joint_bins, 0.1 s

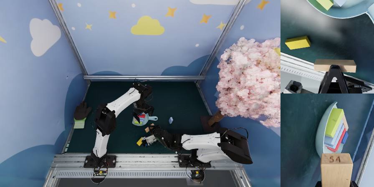R joints 70 73 26 11 30 -73, 189 -27 91, 69 47 -55, 42 36 83, 24. L joints -41 116 110 -89 22 -73, 231 16 165, -31 -22 -93, 54 -84 2, 92. Camera -135 56 869, 64 -1 -77, 0 -100 1

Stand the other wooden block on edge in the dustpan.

128 128 128 128 128 128 36 128 128 128 128 128 128 246
